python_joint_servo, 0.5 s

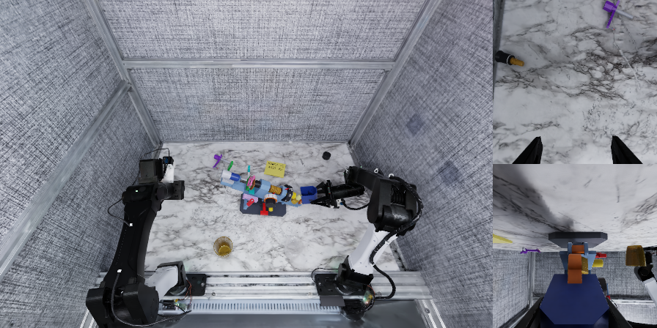R joints -14 110 69 -62 -58 74, 321 -236 91, 8 84 -53, -100 9 0, 48. L joints 7 63 62 -53 4 6, 288 327 217, 60 -1 -80, -1 -100 0, 60. Camera -132 55 878, 63 0 -78, 0 -100 0
right.servo_j([-0.242, 1.927, 1.205, -1.087, -1.004, 1.299])
right.gripper.move(0.048)
left.servo_j([0.125, 1.107, 1.082, -0.917, 0.074, 0.099])
left.gripper.move(0.060)

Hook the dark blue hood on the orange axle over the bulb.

right.servo_j([-0.238, 1.926, 1.191, -1.078, -1.004, 1.308])
right.gripper.move(0.034)
left.gripper.move(0.061)
